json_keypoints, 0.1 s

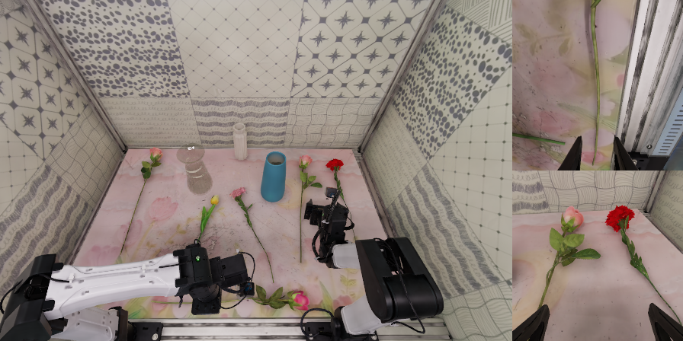R 388 -315 75, 91 -17 -39, -17 -98 4, 95. L 81 59 92, 0 2 -100, -100 -4 0, 31. Camera -46 -60 800, 63 0 -77, 0 -100 1
{"right": {"points": [279.3, -294.1, 121.3, 398.0, -258.6, 72.9, 378.0, -371.4, 77.0]}, "left": {"points": [81.4, 56.9, 212.3, 55.8, 58.2, 92.4, 106.4, 60.1, 92.3]}}

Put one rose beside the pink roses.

{"left": {"points": [81.4, 56.5, 201.6, 56.3, 57.4, 81.6, 106.3, 59.3, 81.6]}}
